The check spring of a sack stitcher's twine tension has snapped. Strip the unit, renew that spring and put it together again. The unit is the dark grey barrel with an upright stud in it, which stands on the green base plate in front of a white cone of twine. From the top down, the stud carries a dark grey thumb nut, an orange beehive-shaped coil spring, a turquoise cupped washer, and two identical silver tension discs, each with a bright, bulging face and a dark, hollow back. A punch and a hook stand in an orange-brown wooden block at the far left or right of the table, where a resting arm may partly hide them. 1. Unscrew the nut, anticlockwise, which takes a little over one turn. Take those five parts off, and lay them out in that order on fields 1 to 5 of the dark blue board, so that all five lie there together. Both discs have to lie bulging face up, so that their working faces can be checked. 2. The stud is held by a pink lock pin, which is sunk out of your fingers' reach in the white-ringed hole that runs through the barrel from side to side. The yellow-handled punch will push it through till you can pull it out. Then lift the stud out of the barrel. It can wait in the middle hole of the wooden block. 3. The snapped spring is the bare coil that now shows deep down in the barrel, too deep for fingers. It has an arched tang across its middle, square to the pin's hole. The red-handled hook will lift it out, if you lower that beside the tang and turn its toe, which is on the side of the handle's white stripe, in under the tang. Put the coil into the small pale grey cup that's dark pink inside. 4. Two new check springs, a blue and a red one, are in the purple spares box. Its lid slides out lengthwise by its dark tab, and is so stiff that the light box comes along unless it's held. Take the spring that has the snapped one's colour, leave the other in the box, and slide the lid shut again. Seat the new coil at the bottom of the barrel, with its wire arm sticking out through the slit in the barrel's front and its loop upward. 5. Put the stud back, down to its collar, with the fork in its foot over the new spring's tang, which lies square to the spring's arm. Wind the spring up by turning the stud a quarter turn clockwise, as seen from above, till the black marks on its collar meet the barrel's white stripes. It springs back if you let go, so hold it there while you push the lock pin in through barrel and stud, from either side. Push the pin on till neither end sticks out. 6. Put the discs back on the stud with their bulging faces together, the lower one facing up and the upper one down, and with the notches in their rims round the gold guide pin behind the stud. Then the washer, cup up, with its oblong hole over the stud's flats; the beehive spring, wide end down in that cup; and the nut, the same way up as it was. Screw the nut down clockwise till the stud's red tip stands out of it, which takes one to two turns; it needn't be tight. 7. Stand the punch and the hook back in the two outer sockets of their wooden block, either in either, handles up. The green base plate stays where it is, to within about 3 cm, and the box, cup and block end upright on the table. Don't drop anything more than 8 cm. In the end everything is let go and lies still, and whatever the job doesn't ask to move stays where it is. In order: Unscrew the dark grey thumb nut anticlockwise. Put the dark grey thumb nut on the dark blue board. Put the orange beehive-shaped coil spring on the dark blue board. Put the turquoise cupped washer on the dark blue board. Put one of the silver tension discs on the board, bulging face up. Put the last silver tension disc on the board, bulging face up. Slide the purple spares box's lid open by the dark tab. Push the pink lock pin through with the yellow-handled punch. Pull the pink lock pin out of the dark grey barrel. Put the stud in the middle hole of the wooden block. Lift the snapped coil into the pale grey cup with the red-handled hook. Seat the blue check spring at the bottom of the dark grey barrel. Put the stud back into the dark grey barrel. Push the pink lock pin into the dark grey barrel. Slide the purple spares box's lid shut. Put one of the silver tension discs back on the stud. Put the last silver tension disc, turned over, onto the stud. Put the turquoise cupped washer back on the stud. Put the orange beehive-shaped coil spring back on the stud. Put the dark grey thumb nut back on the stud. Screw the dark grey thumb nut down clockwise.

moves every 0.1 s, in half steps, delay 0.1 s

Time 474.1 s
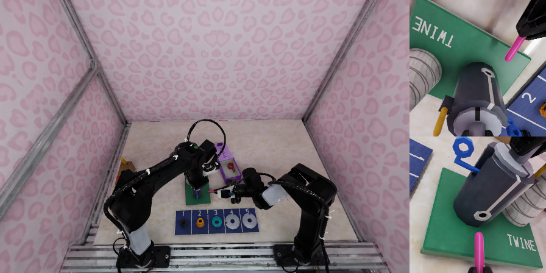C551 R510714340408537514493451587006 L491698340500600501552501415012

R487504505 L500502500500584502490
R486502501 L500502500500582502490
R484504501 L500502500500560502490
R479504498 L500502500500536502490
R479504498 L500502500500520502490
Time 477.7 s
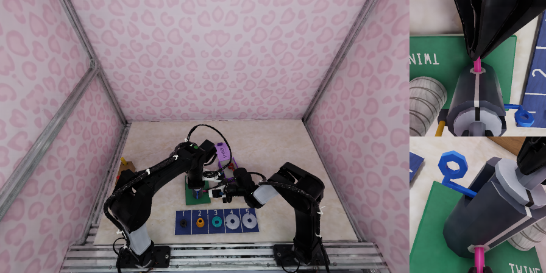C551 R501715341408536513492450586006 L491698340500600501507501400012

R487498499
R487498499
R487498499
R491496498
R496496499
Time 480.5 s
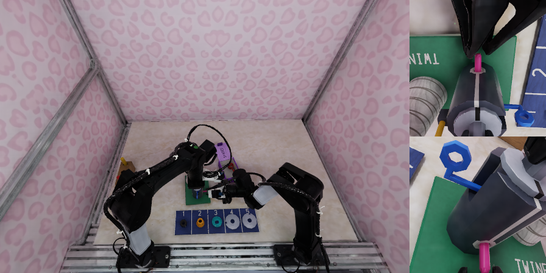C551 R502716341409539515494452588019 L491698340500600501507501400012

R513492505
R513494503
R513494503502504500492
R513492503502504500492
R511494504502502500489
R507496503500502500491
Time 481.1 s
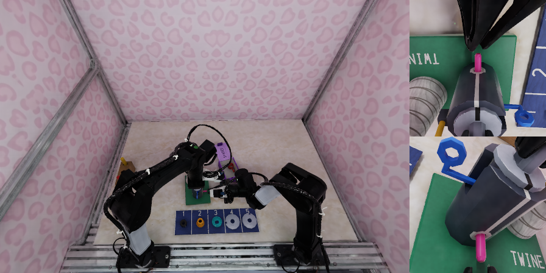C551 R503715341409538516495452588009 L491698340500600501507501400012

R504502501500502498494
R502504498
hold
hold
R493502495500498500500
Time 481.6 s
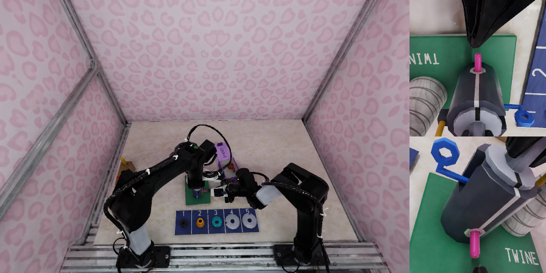C551 R504715342409538517496452587000 L491698340500600501507501400012

R484502493500494500500
R480502494500494500500
R474502493502494502500
R470502494502492502500
R471504498502494502500
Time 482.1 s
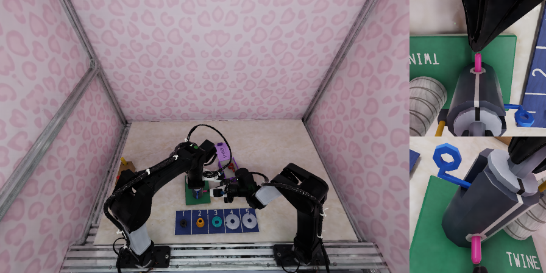C551 R503714341409538516495451587000 L491698340500600501507501400012

R473506500502494502500
R475512497500494500500
R474516495500494500500
R472514496500494500500
R477514497
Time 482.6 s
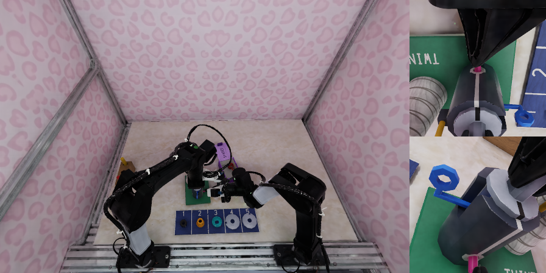C551 R499713341408536514493450586000 L491698340500600501507501400012

R483514498
R488514501
R490516500
R490514500
R490514500
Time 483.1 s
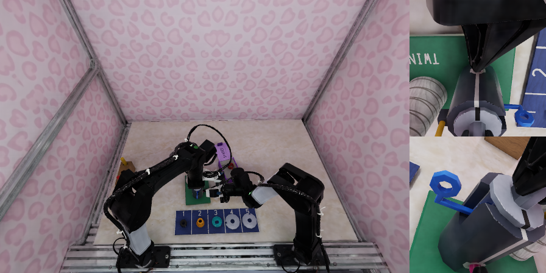C551 R498714341408536514493450586000 L491698340500600501507501400012

R491510498
R493504497
R496498499
R496496501
R496496501
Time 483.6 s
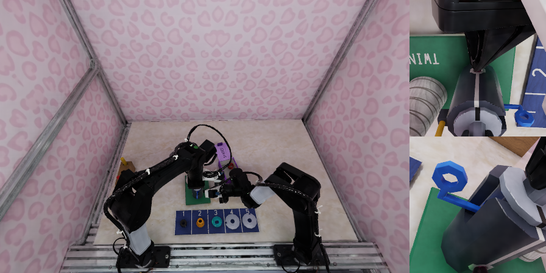C551 R497715341408537513492451587000 L491698340500600501507501400012

R496496501
R498496498
hold
R498496498
R498496498
hold
R498496498
L500500498498500500528
L500500498498500500528
L500498500500500500522
L502488502
L502488502
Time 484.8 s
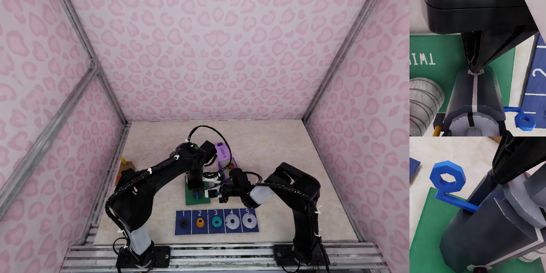C551 R497715341408537513492451587000 L490699339498600500507500400039

L502488502
R507496503500500500514 L500466498500500500500
R513494505500502500512 L497442495
R528494506500504500518 L500422498
R544496507498508498509 L500414498
R557498506497510497514 L499412496
R565498508495514497510 L497414495500500498500
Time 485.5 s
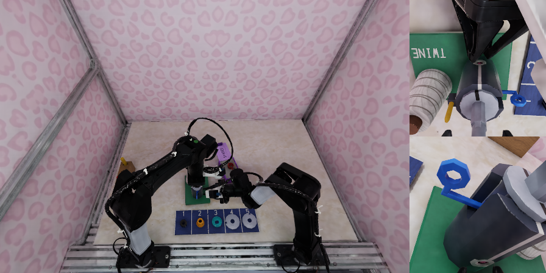C551 R499715341408537513493451587022 L491689340499600501507501400039

R551496509497512497505 L503422514500498492500
R534498505497508497500 L507432533499496488500
R523500503497504497500 L509454531499496488500
R521502504497504497500 L512488546499496486500
R521504504497504497500 L518512553498498480500
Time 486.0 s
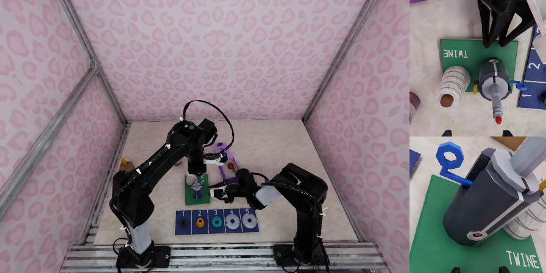C551 R503715341409537516496451587029 L494675346507600504510504401039

R521504504497504497500 L531518575502496473500
R519504502497504497500 L529512565505498476500
R512506499 L538510572509498474500
R507508496 L543510577512500469500
R503508497 L547516592513498466500
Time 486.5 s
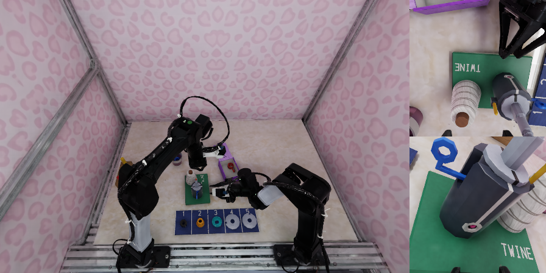C551 R506714342409538518497451587029 L497680356518598503515500401039

R503506497 L537514578510498471500
L540512581512498471500
L545510584514498468500
L547514596515498464500
L540510581512498471500
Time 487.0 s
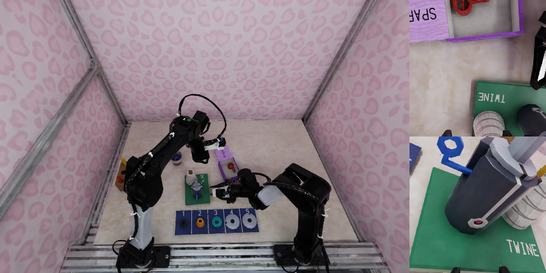C551 R506715341410539517496452588029 L501686368530595505518500402039

L541512583512498469500
L543508587513496466500
L546510599515496464500
L536506582514496470500
L539508584514496468500
